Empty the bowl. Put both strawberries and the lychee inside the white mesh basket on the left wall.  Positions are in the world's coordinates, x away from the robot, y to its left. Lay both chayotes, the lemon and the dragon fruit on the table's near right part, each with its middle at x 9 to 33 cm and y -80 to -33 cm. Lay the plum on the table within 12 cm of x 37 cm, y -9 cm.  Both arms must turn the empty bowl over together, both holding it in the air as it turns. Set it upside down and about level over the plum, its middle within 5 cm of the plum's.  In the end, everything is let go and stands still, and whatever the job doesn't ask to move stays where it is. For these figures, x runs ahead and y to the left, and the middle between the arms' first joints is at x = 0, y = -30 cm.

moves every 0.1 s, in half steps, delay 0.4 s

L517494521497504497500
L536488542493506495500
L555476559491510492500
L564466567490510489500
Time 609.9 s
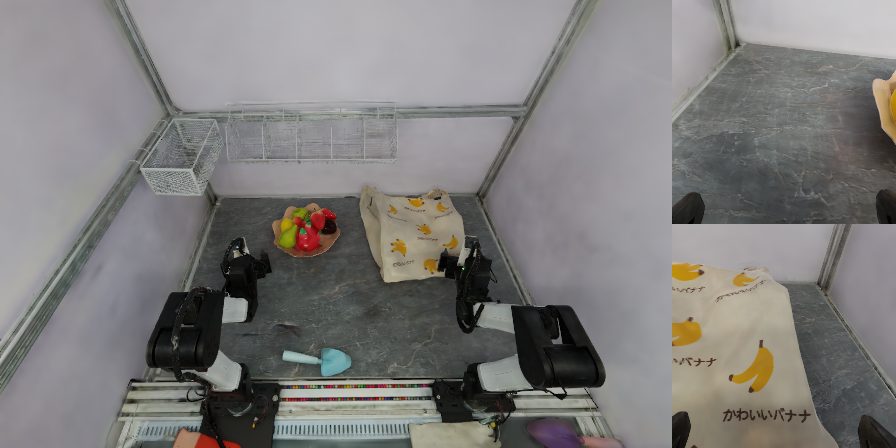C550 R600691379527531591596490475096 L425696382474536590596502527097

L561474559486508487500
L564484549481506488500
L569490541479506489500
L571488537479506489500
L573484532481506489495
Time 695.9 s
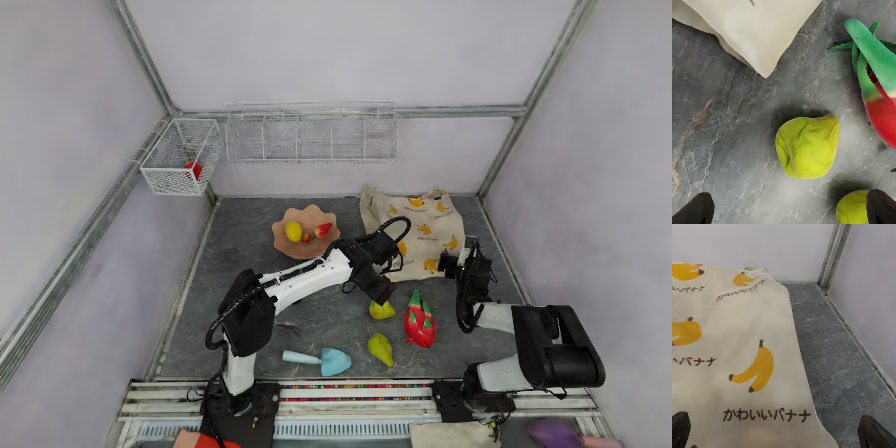C550 R600691379527531591596490475096 L527689349530594518570491429086

L467492571502510496500
L472494555502508496500
L467496555502508496500
L466496553502510496500
L462494566502510494500
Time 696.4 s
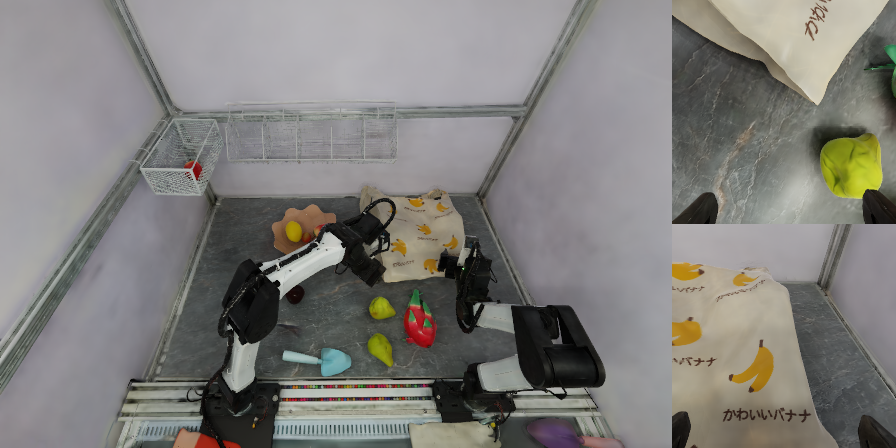C550 R600691379527531591596490475096 L523689362532593518569491428081

L469494552502508496500
L462494551502508496495
L459496550502510496495
L454494561502510494500
L462496547502508494500
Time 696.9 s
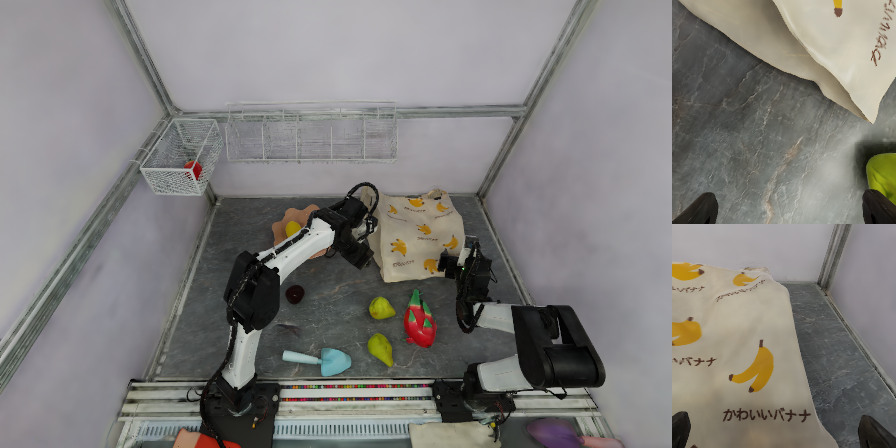C550 R600691379527531591596490475096 L515689376533592520569491428081

L456496546502508494500
L455496544502510494500
L450494555505510493500
L460496542504510495500
L453496543504508495500
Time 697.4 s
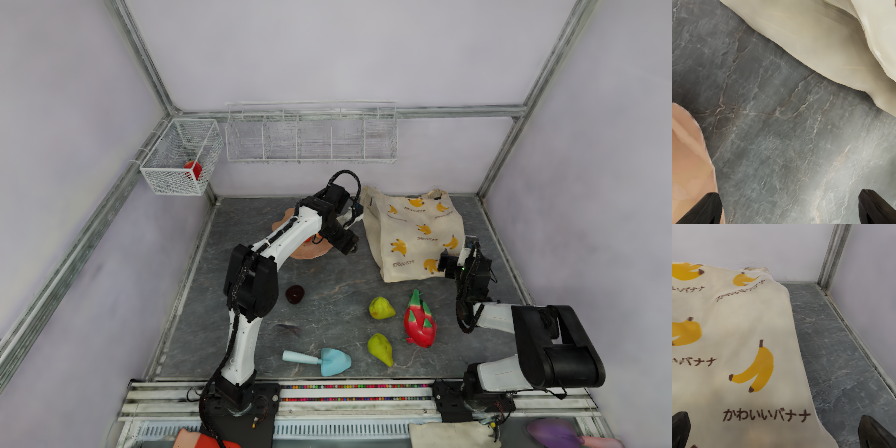C550 R600691379527531591596490475096 L506688387534591522569491428077

L451496542504510495500
L443494551505510493500
L454496536505508493500
L448498534504508495495
L455496528504510495495
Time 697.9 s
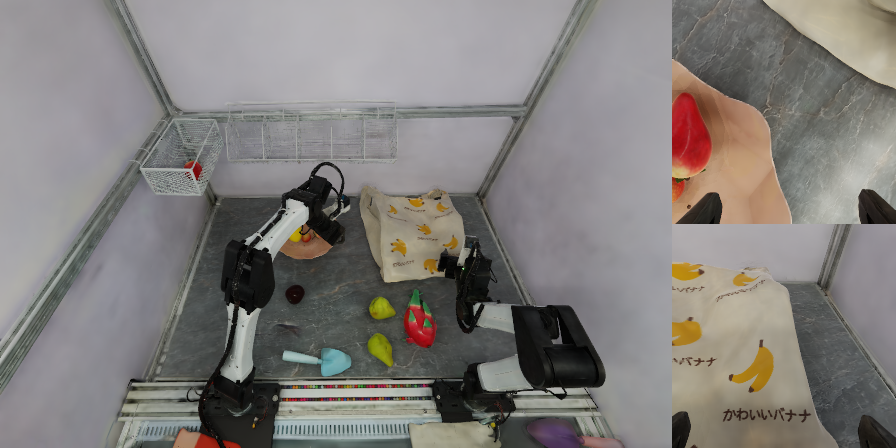C550 R600691379527531591596490475096 L497688397536590524568492427077

L456496531505510493500
L459496530505508493500
L464496522504508495500
L473496517504508495500
L482494512502508494500
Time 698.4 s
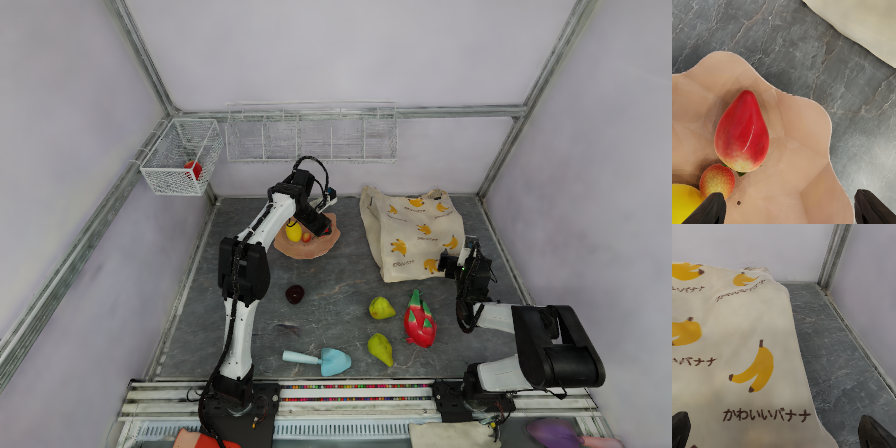C550 R600691379527531591596490475096 L486688406537589527567494426072

L483496510502508494500
L483496510502506494500
L481496509502506494500
L483496508502506494500
L484496511502506494500
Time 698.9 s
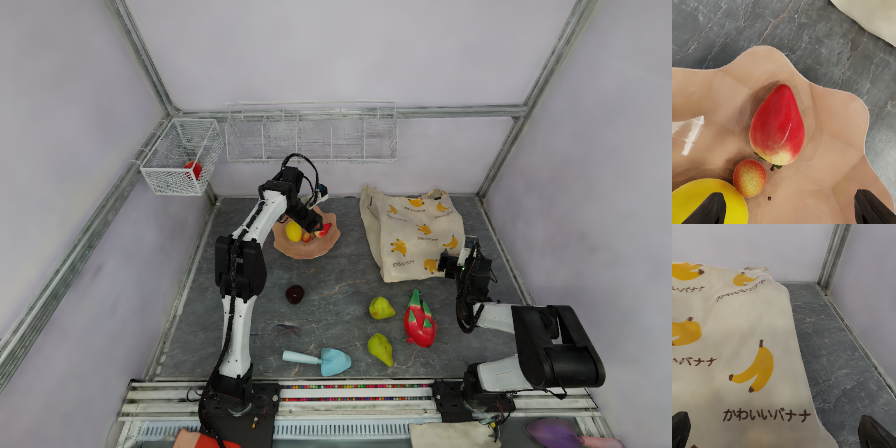C550 R600691379527531591596490475096 L480688410538588529567495426072

L488496508502506494500
L491494505502506494500
L495494502502506496500
L497494501500506496500
L499494502500506496500
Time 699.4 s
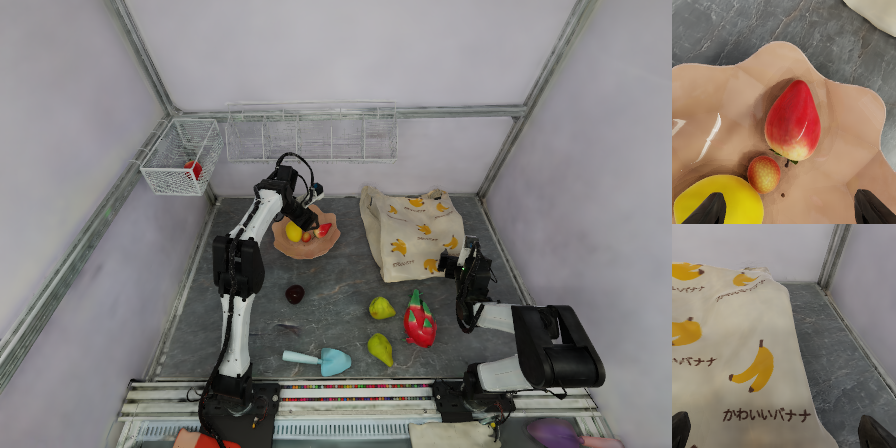C550 R600691379527531591596490475096 L477689412538588529567496426072

L500496500500504496500
L499498497500504496500
hold
hold
hold
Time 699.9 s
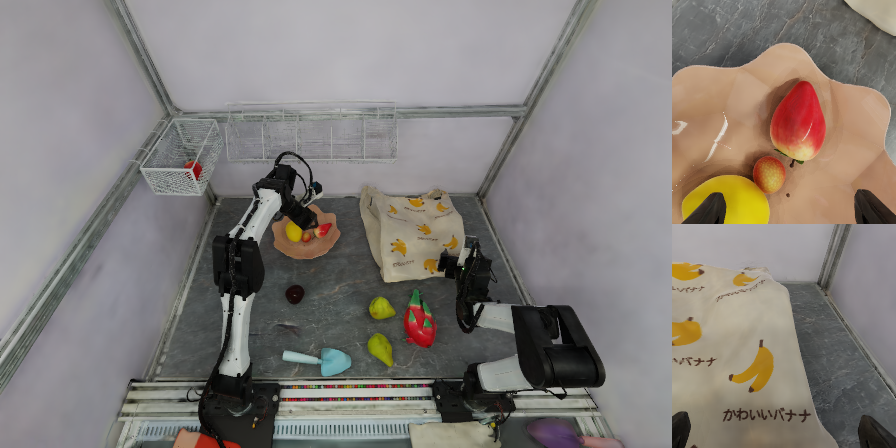C550 R600691379527531591596490475096 L476688413539587530566496425072

hold
hold
hold
hold
L504514500
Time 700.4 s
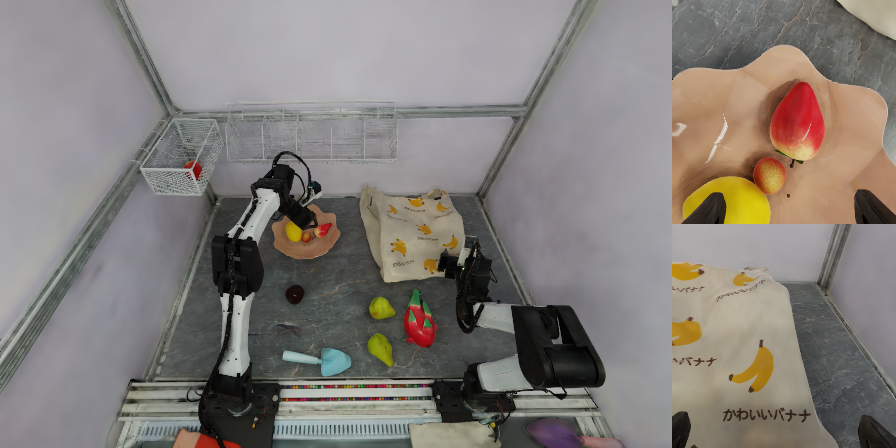C550 R600691379527531591596490475096 L476688413541586529565495424072

L510526502497502501500
L522546510495504502500
L533562519493506501500
L539574526493506501500
L542566523496508500500
L539544517500506500500
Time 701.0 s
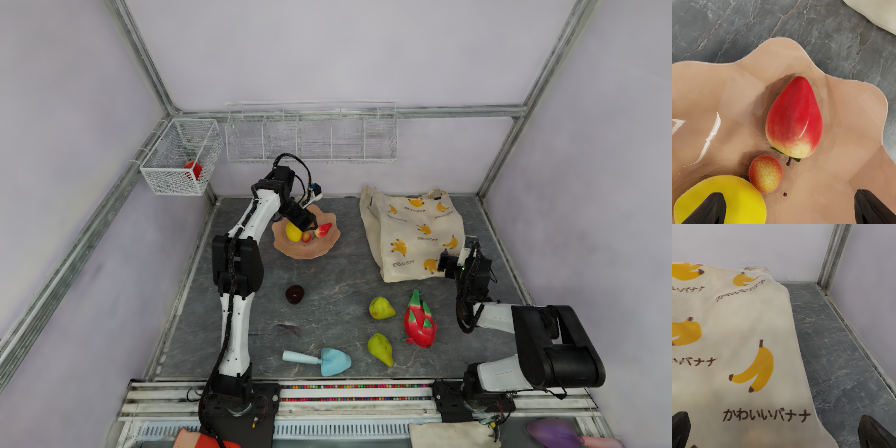C550 R600691379527531591596490475096 L476690412541587527565493424072

L533526519503506499500
L528516521504504500500
L525514522504504500500
L522516514
L519514511
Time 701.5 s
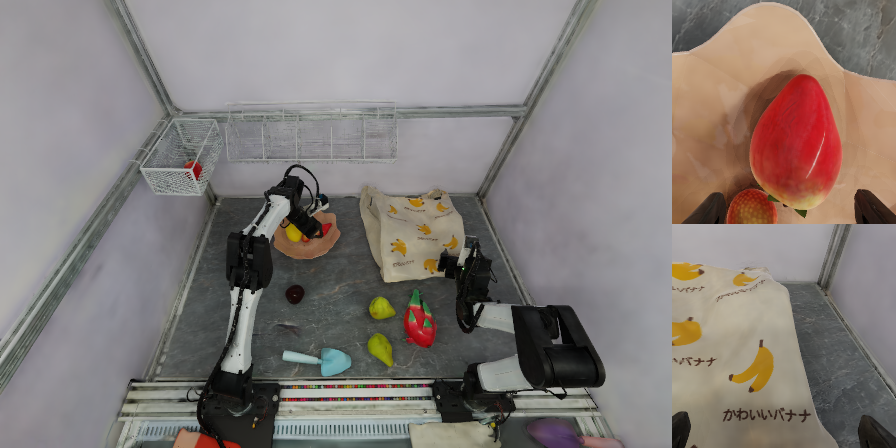C550 R600691379527531591596490475096 L480705413540590519563488423072

L518512508
L519510511
L520510513
L520508515
L518506514504502500500
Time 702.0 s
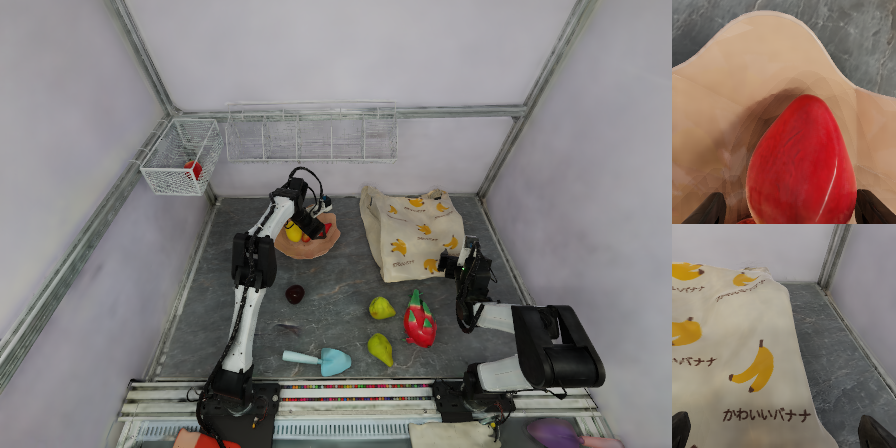C550 R600691379527531591596490475096 L483709415540590518562488422072

L515502515
L513500515504502500495
L511500509503502499495
L511500505503502499494
L510500502502502501494
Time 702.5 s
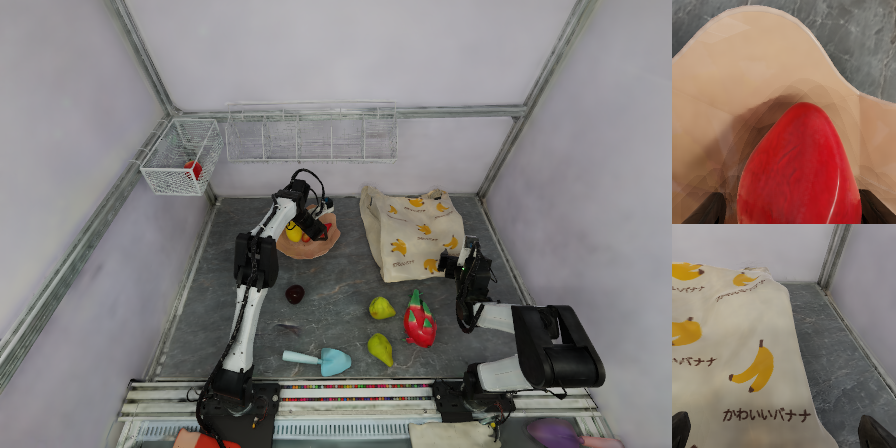C550 R600691379527531591596490475096 L484711416540590518561488422072

L510500502502502501494
L510500502502502501494
L507500503502500501494
L504500502500500500494
L499500502500500500494
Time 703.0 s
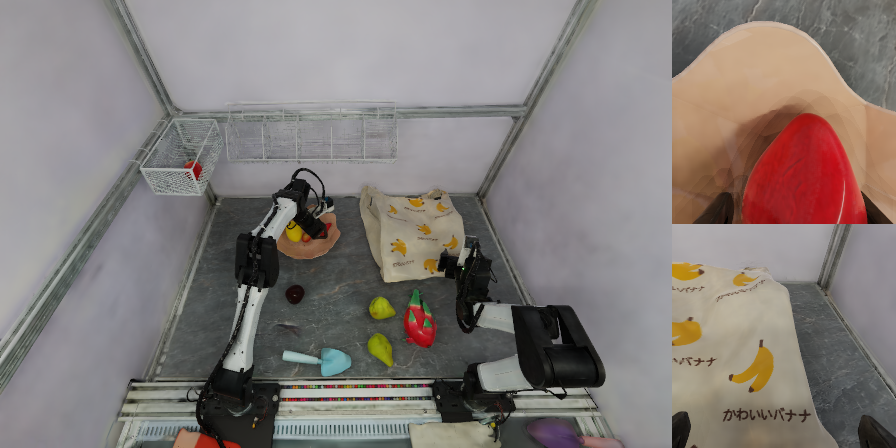C550 R600691379527531591596490475096 L484711417541589519561488422061

L497500503500498500494
L497502501500498500494
L496502498500498500494
L496502498500498500494
L496502498500498500494
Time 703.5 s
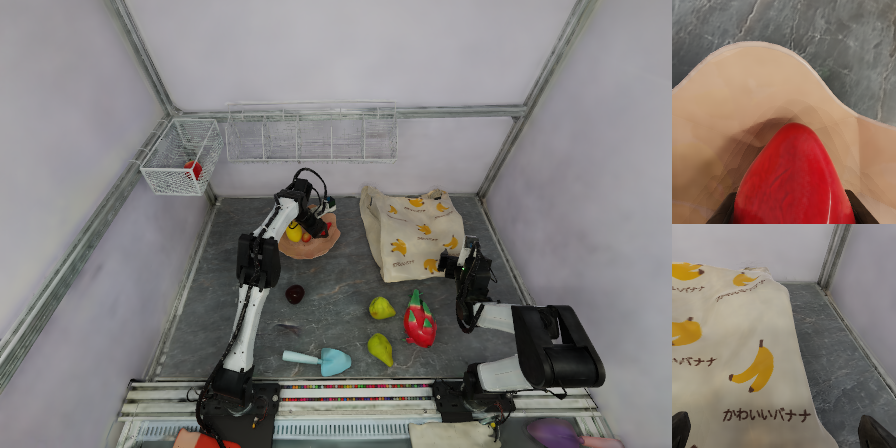C550 R600691379527531591596490475096 L486711417541589519560489421051

L498500499500500500494
L498498499499500502495
L498496499499500502495
L498496499499500502507
L498496499
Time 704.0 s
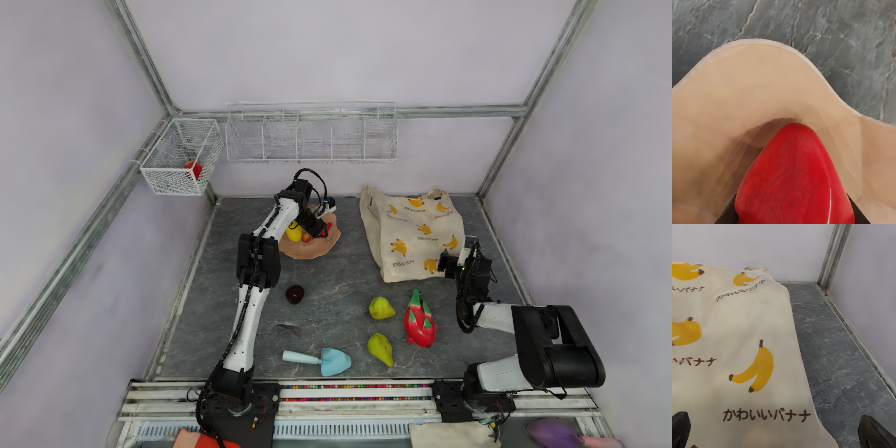C550 R600691379527531591596490475096 L486711417541589519560489421046

L498496499
hold
hold
hold
hold
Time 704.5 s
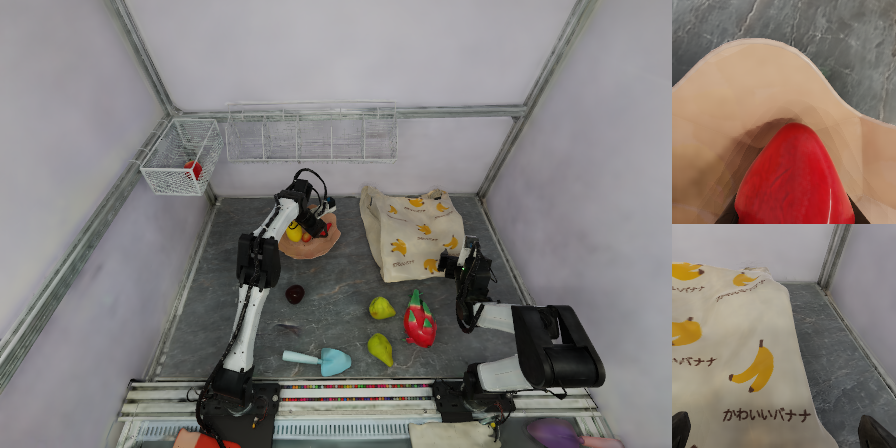C550 R600691379527531591596490475096 L486711417541589519560489421046

L501502503
L499504502
L499504502
L499504502
L502504501
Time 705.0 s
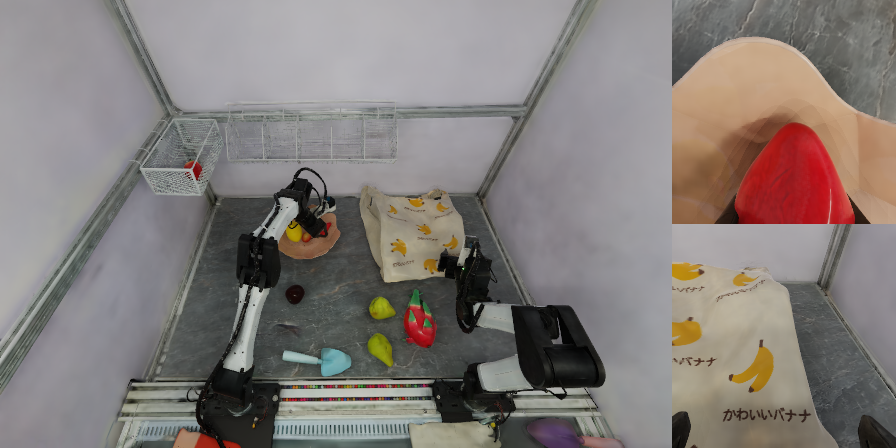C550 R600691379527531591596490475096 L486711417540590518560489421046

L502504501
L501504503
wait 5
L494476498503498499500
L491454496505498498500
L479410493512496497500
L472366490519492495500
L450328500528482495500
L456346511528484495500
L446350520528476495500
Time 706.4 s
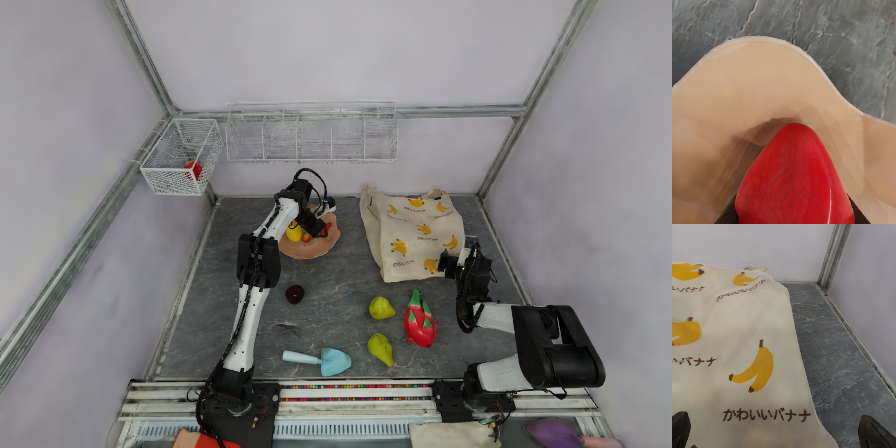C550 R600691379527531591596490475096 L485711417540590518560489421046

L432368521526468496500
L417368521524460495500
L404348519528454495500
L428370515526464496500
L430366511528464495500
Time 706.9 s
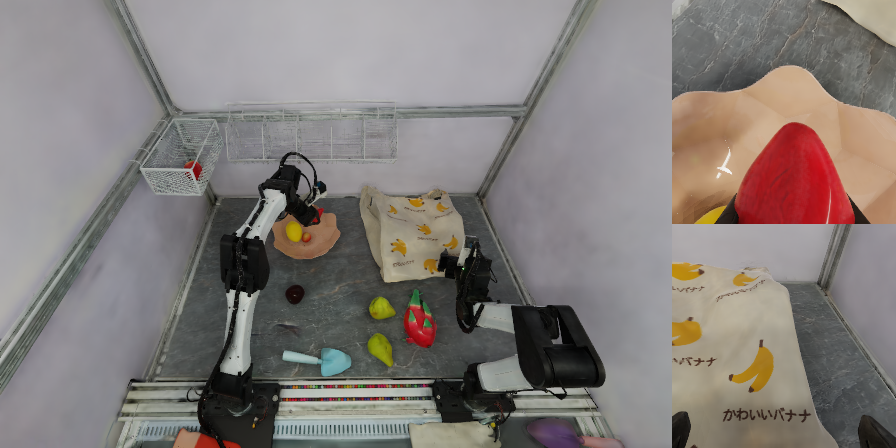C550 R600691379527531591596490475096 L479690417540586532566497425046

L426366505528462495500
L412354501529456493500
L428376499527464494500
L424366495529462493500
L422358490532462492500
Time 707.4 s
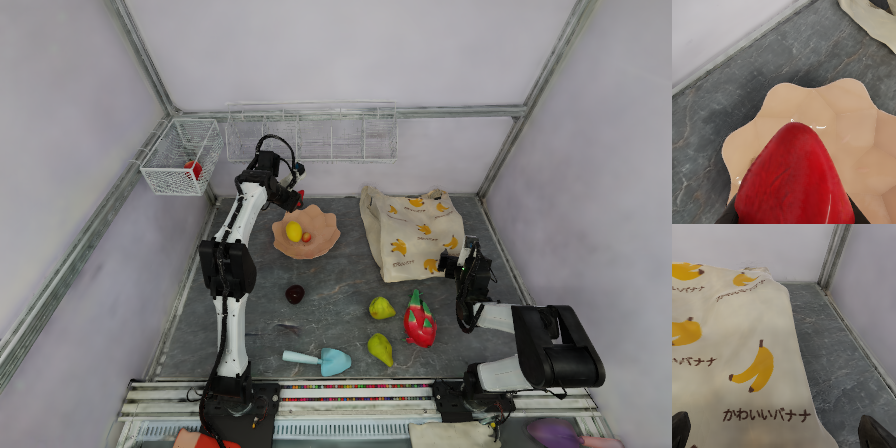C550 R600691379527531591596490475096 L464673421532581549581504442046

L413344480537456490500
L429366482532466492500
L427358477536464492500
L427358473536462492500
L416350463538458488500
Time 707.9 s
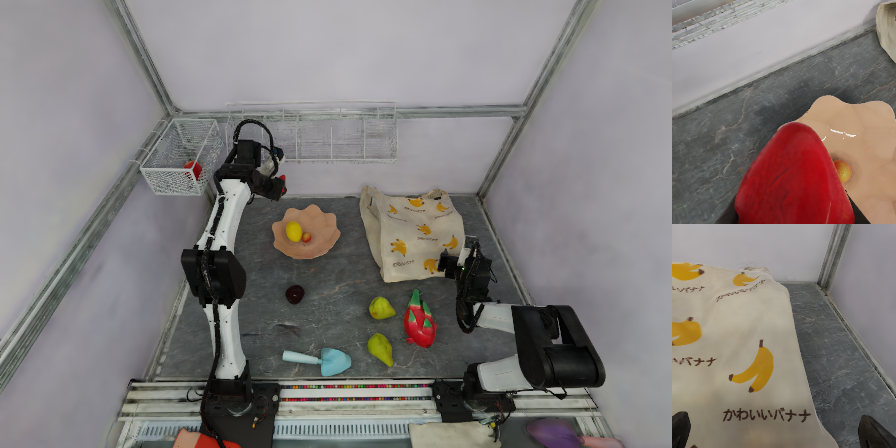C550 R600691379527531591596490475096 L449655421520574565593507464046

L431374468533466490500
L428366460536464492500
L428364455539464491500
L405360458542458490500
L420384468535466494500
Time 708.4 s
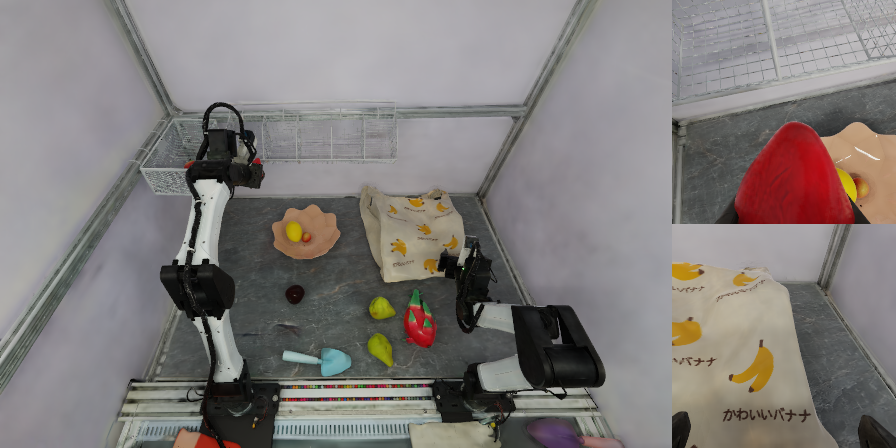C550 R600691379527531591596490475096 L435636416507563578599507486046

L411384474535464494500
L415400489532470497500
L407404499531472498500
L399428511527472499500
L426460516518480499500
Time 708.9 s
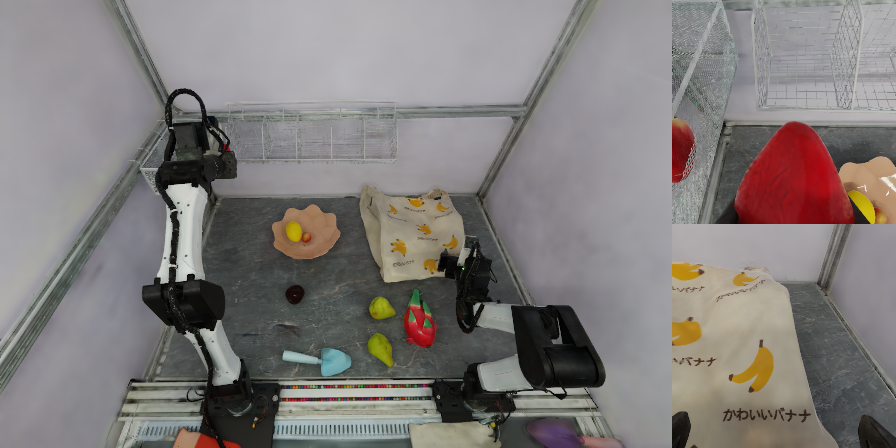C550 R600691379527531591596490475096 L420622411492553585600504507046

L431474518515482500500
L427470516517482501500
L412458516520480504500
L425452511520484504500
L437464510516486503500
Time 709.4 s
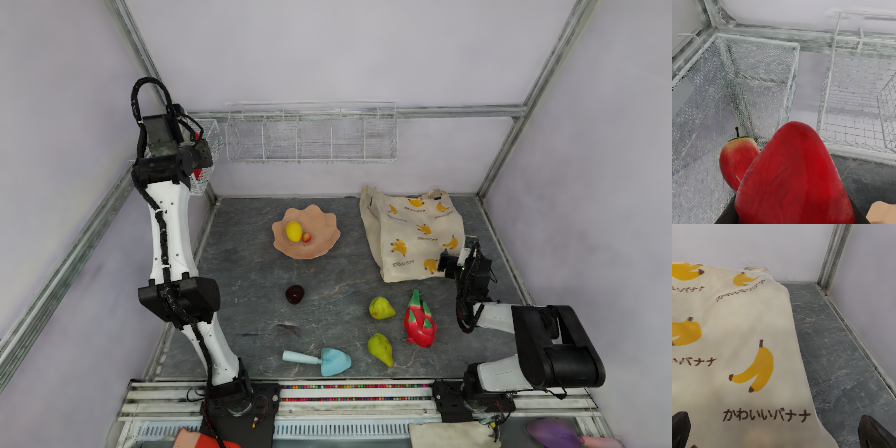C550 R600691379527531591596490475096 L405615413480545587598501521046

L451478507513490501500
L456488507508490501500
L457488508508490501500
L469488506508492501500
L478488501506494501500
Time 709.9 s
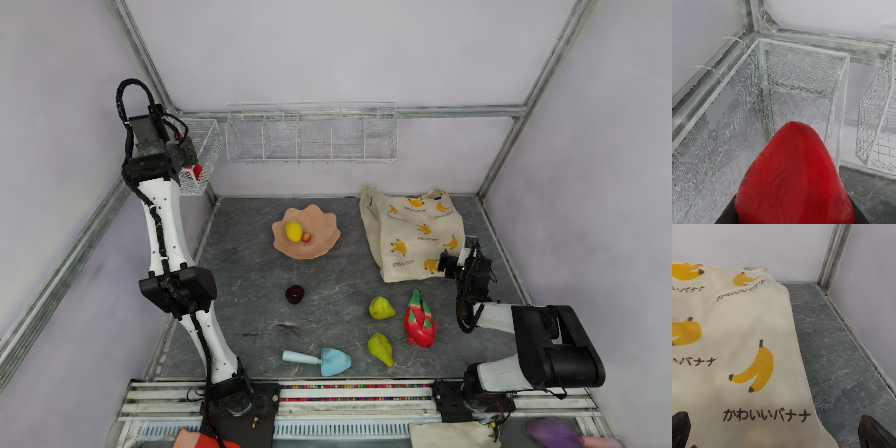C550 R600691379527531591596490475096 L391616417472543586595501531046

L484488497506496501500
L483490499506496501500
L485496500504496500500
L484494502504496500500
L485494504504496500500
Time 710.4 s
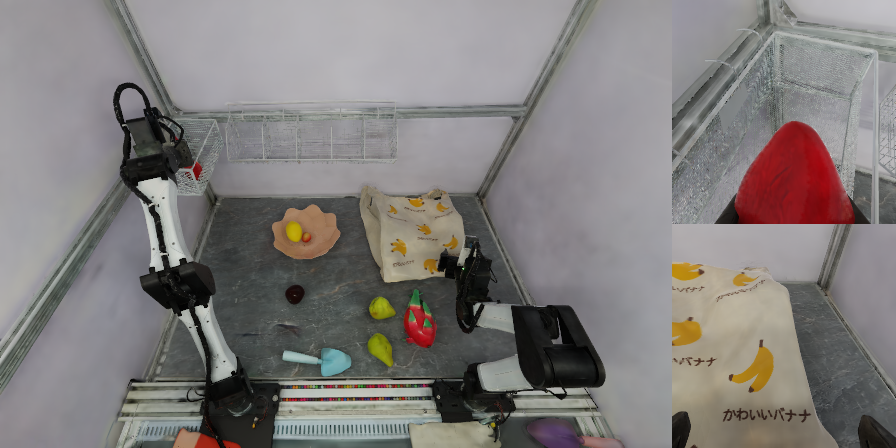C550 R600691379527531591596490475096 L386619419470544585594501533046

L486492503506496501500
L487484499508496501500
L491478496508496501500
L491478492506496501524
L491480490504496500524
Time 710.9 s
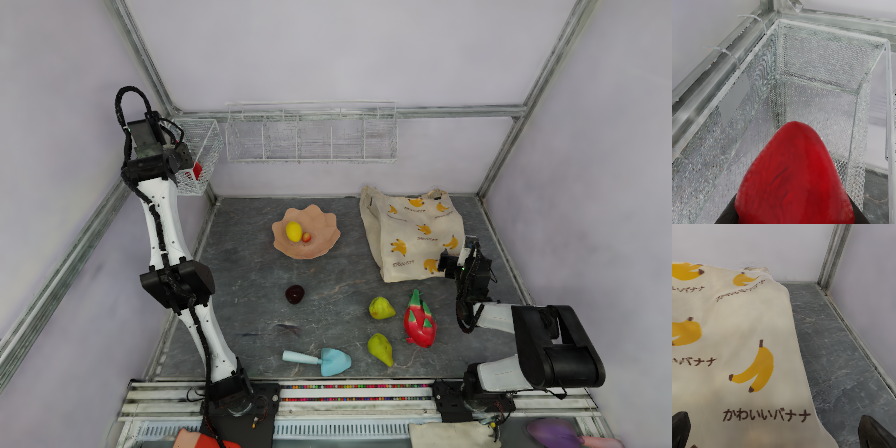C550 R600691379527531591596490475096 L385623420470546583594501534046

L491480490504496500514
L494482489504496500500
L495482491
L499484493
L501484494
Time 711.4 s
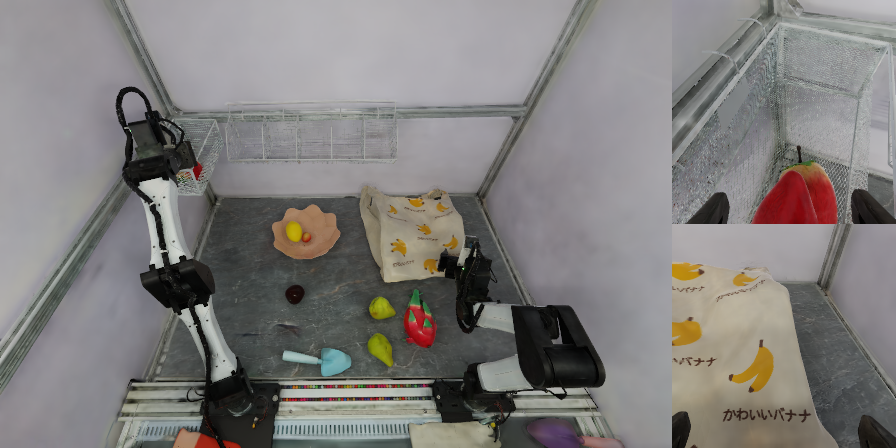C550 R600691379527531591596490475096 L384623420469545584594501534069

L501484494
L501484494
L501486494
L502486494
L504488495
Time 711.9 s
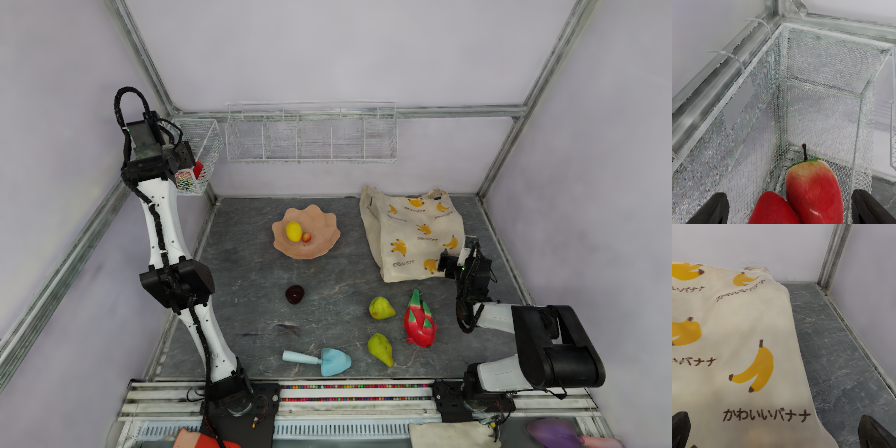C550 R600691379527531591596490475096 L384623420469545584594501535069

L505492498
L504498502
L502506505
L501508507
L501508507
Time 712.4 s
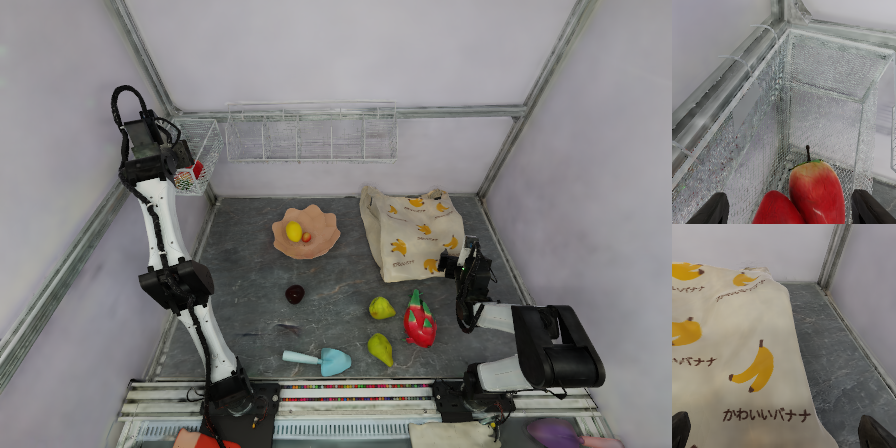C550 R600691379527531591596490475096 L383620419467543584593500536069

L502508505
L502508505
L502508505
L502508505
L500508504
L500504504
L498502504
L500502504
L498502504
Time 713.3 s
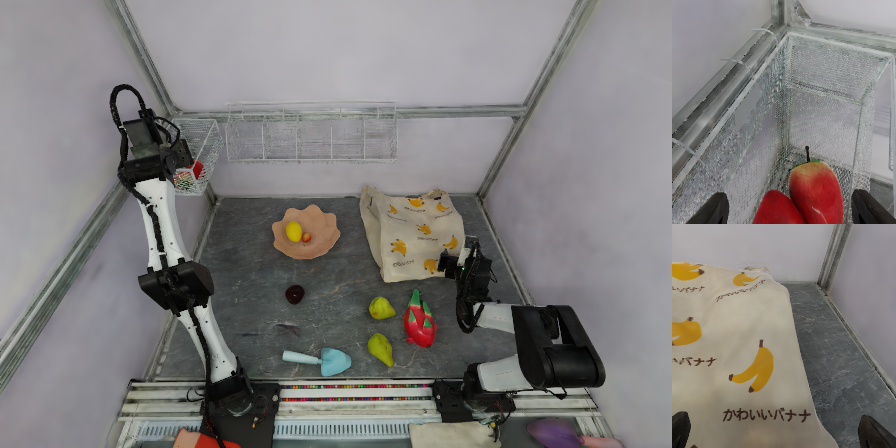C550 R600691379527531591596490475096 L383620419467543584593500536069

L500502504
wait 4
L506472496507502503500
L515442487513502506500
L542436479511506505500
L568438473507512503500
L592454468500516500500
L602462457496518498500
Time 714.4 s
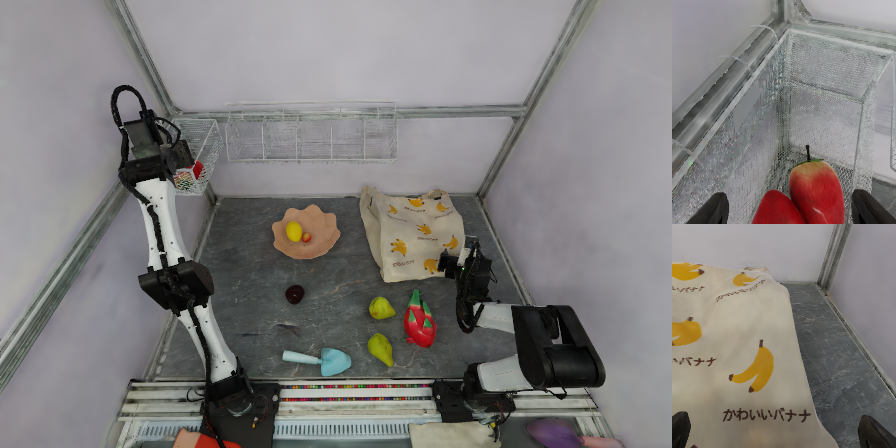C550 R600691379527531591596490475096 L383620419467543584593500536069

L602470446493518497500
L597482442488516497500
L571490452490512498500
L569510458486512496500
L570526460481510494500
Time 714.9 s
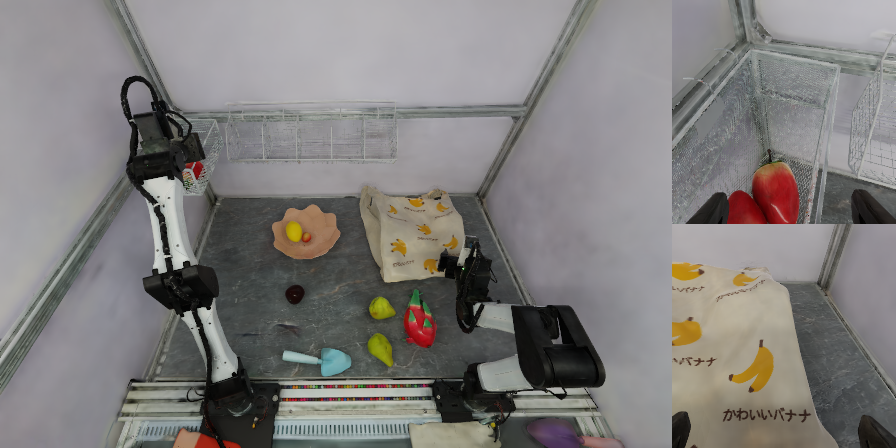C550 R600691379527531591596490475096 L396614418474540588596500528069

L584532458479512493500
L565518461485508494500
L556530466483504493500
L548538475482498490500
L554556482480496487500
